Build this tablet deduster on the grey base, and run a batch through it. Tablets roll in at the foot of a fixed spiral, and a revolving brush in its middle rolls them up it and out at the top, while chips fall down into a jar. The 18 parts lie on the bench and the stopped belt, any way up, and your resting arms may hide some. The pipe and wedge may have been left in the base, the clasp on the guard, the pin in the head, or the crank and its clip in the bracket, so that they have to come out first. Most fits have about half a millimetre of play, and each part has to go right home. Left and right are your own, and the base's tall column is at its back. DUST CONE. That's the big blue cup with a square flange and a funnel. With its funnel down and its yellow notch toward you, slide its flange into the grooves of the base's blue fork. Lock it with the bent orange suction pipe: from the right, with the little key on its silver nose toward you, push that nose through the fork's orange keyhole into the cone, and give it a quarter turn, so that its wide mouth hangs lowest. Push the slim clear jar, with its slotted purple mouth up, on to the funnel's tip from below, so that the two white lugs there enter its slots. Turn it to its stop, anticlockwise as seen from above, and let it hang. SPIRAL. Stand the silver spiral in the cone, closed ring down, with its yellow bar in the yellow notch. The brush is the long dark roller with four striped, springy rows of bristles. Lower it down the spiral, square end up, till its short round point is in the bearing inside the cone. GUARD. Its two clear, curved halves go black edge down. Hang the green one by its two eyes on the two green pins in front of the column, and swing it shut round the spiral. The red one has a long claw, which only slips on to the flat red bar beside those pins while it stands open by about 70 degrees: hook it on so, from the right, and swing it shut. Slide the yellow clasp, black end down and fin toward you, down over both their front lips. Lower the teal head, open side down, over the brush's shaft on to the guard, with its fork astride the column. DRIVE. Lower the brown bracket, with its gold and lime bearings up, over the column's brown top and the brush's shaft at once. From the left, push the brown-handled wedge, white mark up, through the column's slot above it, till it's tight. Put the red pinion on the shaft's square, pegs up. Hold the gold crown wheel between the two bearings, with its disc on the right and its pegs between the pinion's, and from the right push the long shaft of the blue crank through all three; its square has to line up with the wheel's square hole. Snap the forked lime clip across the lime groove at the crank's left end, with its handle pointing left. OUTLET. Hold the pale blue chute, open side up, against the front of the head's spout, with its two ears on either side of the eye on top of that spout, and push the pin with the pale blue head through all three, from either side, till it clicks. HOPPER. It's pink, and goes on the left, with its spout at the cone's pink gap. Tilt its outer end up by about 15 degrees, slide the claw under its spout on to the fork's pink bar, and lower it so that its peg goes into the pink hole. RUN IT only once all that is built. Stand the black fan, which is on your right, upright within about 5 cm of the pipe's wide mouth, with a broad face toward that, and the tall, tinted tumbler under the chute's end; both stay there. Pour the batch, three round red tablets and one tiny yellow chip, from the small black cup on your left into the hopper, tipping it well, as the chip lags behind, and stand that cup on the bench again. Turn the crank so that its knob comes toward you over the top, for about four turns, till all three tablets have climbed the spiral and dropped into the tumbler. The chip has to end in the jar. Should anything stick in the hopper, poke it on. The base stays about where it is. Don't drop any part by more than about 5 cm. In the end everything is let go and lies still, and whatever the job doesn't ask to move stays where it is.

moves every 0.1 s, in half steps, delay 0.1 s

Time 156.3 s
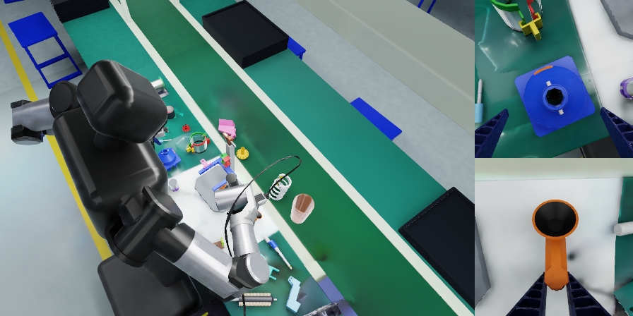C558 R506796356517598512554501416022e501709288 L416786432548587512524500403103e326699406

R498514500
R498514500
R498508500
R498504500
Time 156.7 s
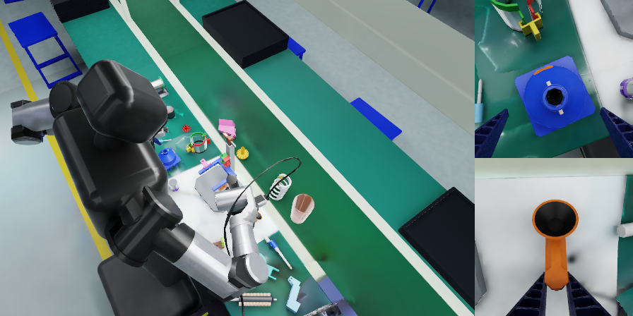C558 R506798356517598512554501416022e501709288 L416786432548587512524500403103e326699406

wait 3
R500504500
R500506500
R500508500
R498508500
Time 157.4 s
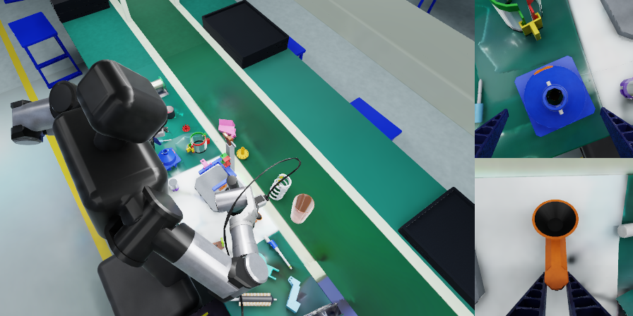C558 R506799356517598512555501416022e501710288 L416786432548587512524500403103e326699406

R500500500
R500500500
hold
hold
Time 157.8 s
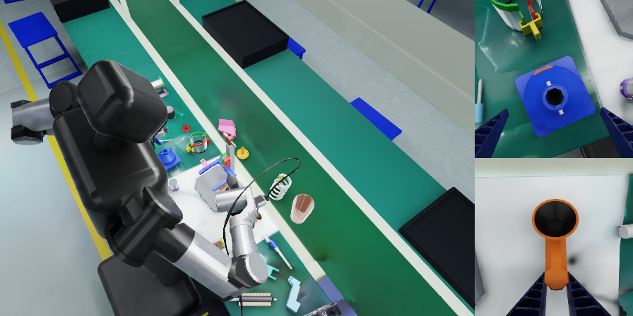C558 R506799356517598512555501416022e500710288 L416786432548587512524500403103e326699406

hold
R500500500500500500514
R500500500500500500512
R500500500500500500509
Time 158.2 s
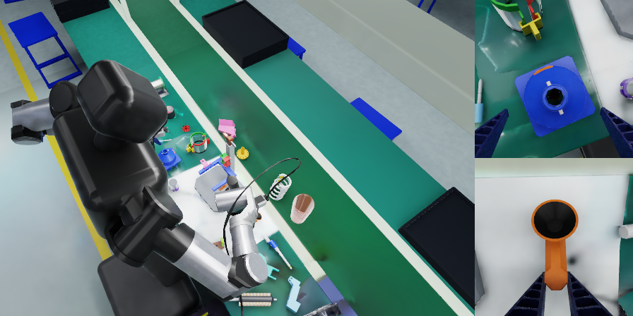C558 R506799356517598512555501416033e501710288 L416786432548587512524500403103e326699406

hold
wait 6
L506514501
L512526503
L514526503
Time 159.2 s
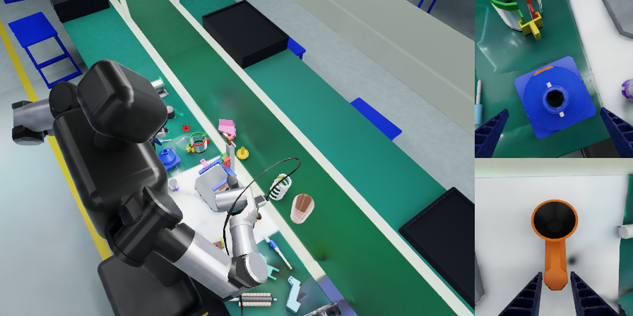C558 R506799356517598512555501416033e501710288 L418790432548587512524500403103e328701406

L514520503
L510518502
L508514500
L506512501
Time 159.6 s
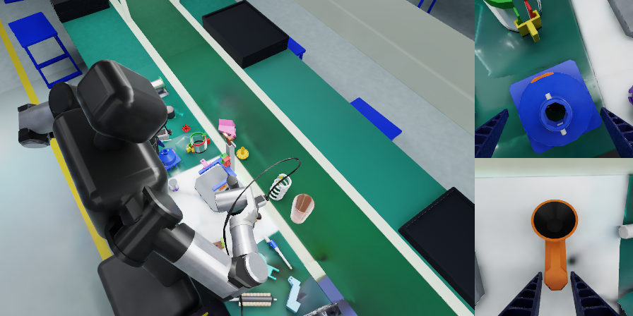C558 R506799356517598512555501416033e501710288 L419793433548587512524500403103e329705406

L506510501
L506510501
L508510500
L506508501
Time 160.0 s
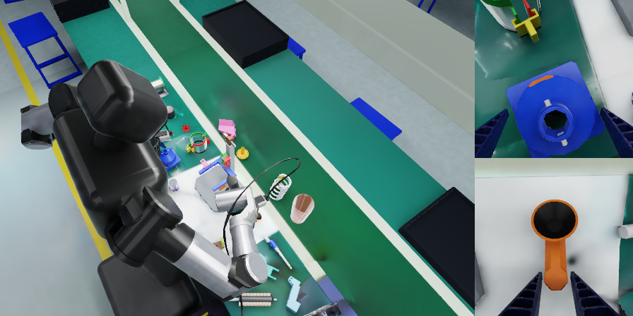C558 R506799356517598512555501416033e501710288 L420795433548587512524500403103e331706407

L502502500500500500460
L502500500500500500460
L502500500500500500471
L502498500500500500486
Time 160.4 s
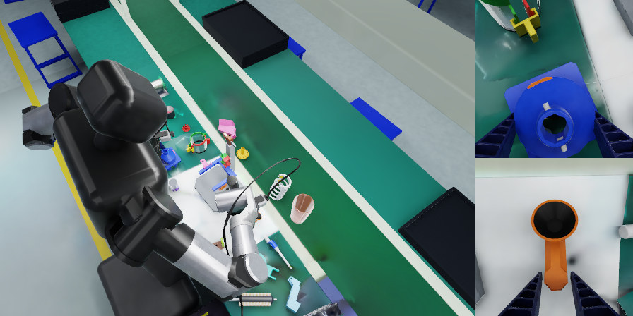C558 R506799356517598512555501416033e501710288 L421795433548587512524500403076e331707407

L500498498500500500486
L500500498500500500486
L502500500
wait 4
R498484498
R495468497
R495452495500500498540
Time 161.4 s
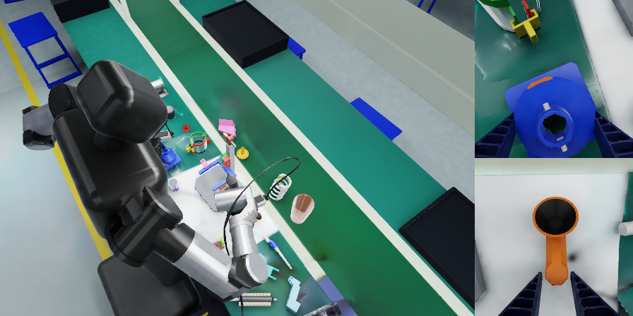C558 R505796356517598512555501416033e501708287 L421795433548587512524500403076e331707407

R493442494500500498540
R495434503508496502540 L498476500
R497430514515492505535 L498452500
R501428523523486509522 L506430499496498499490
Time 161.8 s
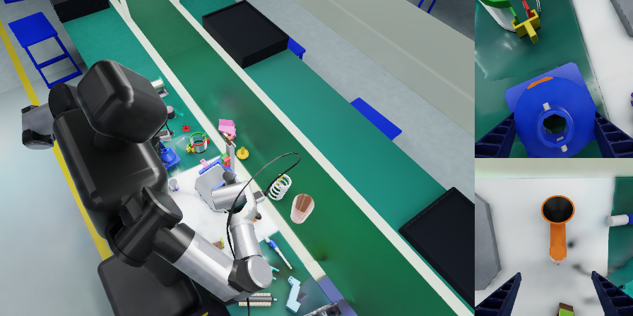C558 R503781357513597520559509419095e503701281 L420789432547587511525499403076e330705409

R502428529528482510509 L511422496490498500490
R508426528530484511500e493456447 L522432493480496500490
R506426528530484511500e490460451 L529448488469492499490
R508426530530484511500 L535452489467492501490
